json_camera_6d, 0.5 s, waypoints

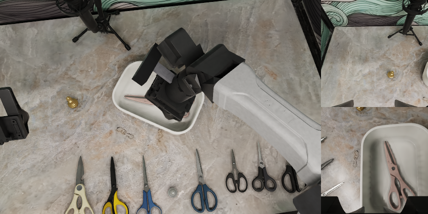R 30 11 656, -45 26 86, 41 -79 45, 34. L -320 27 541, -11 -47 87, 99 -12 6, 74. Camera 735, 0 -33 -94
{"right": {"position": [0.030, 0.011, 0.656], "rotation": [-0.795, -0.554, -0.248, 0.412, -0.792, 0.451], "gripper": 0.034}, "left": {"position": [-0.320, 0.027, 0.541], "rotation": [-0.083, -0.872, -0.482, 0.991, -0.125, 0.056], "gripper": 0.074}}

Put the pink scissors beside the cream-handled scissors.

{"right": {"position": [0.001, -0.039, 0.680], "rotation": [-0.882, -0.266, -0.389, 0.080, -0.898, 0.433], "gripper": 0.033}, "left": {"position": [-0.320, 0.027, 0.541], "rotation": [-0.082, -0.873, -0.481, 0.991, -0.124, 0.056], "gripper": 0.074}}
